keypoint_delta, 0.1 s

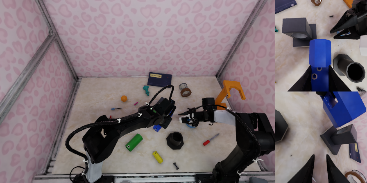R 265 819 457, -73 61 30, -15 -57 80, 30. L 149 761 413, 37 84 40, 76 -2 -65, 34. Camera 871, 0 78 63, 100 0 0

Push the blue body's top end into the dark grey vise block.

R500500500500503496499497503 L483526524454512516505510470
